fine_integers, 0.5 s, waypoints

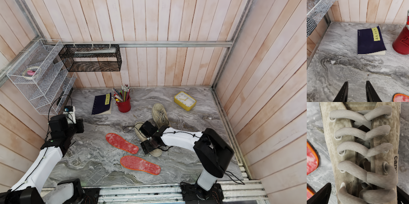R 241 -64 34, 27 14 -95, 47 -88 0, 92. L 341 342 159, 85 6 -52, 7 -100 0, 30. Camera -134 -55 869, 64 -3 -76, -3 -100 0
24149,-6418,3448,-29404,-7398,-4597,9193,34093,34195,15914,-27117,-986,-15168,2966

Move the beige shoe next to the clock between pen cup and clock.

24250,-6272,2479,-29401,-7699,-4430,7892,34068,34172,15914,-27080,-964,-15140,3004
